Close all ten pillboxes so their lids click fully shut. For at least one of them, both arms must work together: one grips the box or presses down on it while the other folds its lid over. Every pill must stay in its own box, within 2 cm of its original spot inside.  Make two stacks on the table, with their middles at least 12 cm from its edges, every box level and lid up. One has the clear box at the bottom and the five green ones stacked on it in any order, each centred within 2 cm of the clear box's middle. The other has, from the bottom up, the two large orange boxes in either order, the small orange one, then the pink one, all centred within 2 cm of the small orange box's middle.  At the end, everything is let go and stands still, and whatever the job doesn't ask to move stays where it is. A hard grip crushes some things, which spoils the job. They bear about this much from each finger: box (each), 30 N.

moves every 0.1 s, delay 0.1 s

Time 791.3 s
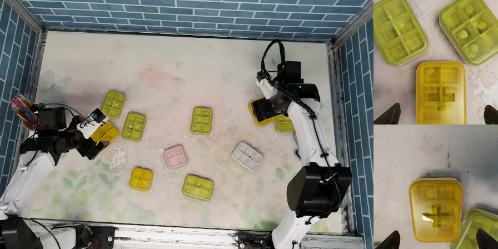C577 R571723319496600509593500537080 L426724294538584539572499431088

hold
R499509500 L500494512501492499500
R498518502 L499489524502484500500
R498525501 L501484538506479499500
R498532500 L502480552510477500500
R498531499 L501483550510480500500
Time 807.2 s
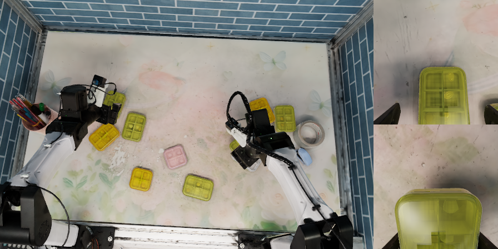C577 R552726283497600503574500567070 L432723323520573565596499472088

R511482488505483505500
R507482492506486505500
R504483493505489505500
R504483494505491505500
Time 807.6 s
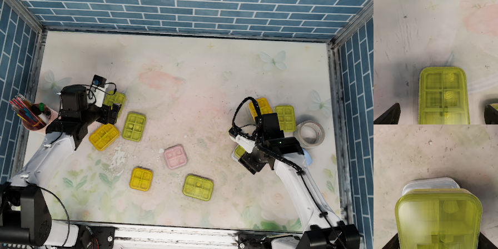C577 R556726280496600503565501576070 L432723323520573565596499472088

R505483494505493504500
R505483494505494504500
R505483494505495504500
R504484495505495504500
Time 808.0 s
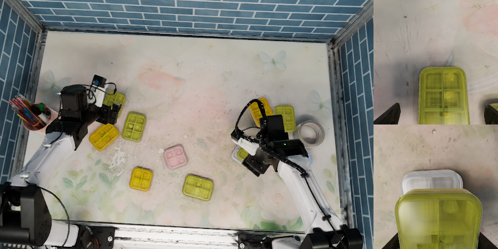C577 R558726279496600502561501579070 L432723323520573565596499472088

R502484496505496505500
R499484497505496505500
R497484498505497505500
R497483498505497504500
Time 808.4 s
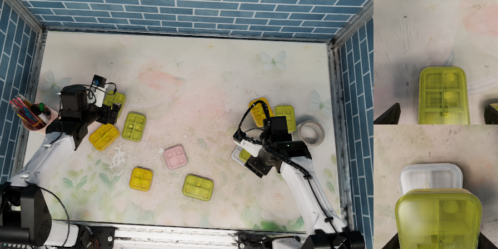C577 R559726278495600502560501580070 L432723323520573565596499472088

R497483499505498504500
R497483499505498504500
R498486499504498504500
R499491499502499503500
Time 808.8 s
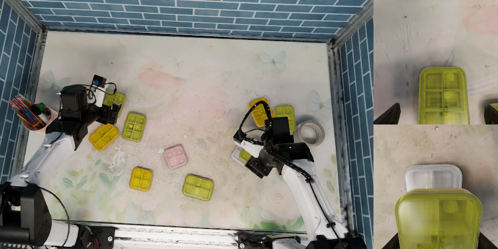C577 R559723278493600505559500581070 L432723323520573565596499472088

R499497499
hold
hold
hold
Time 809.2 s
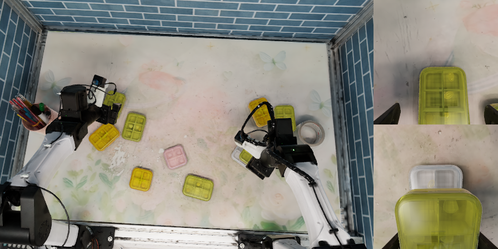C577 R558722277491599506558501581070 L432723323520573565596499472088

hold
R494506505 L502509500
R487513509 L504518500
R486519510 L504527500
R487525509 L504533498
R493523507 L502530498
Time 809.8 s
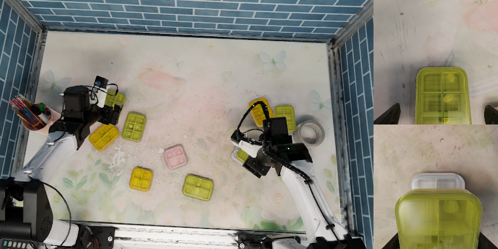C577 R556724279491599506557501582070 L432728323521573565596499471088

R497519505 L501524500
R498513505 L500516502
R498509504 L500514502
R498508503 L500510501502498500489
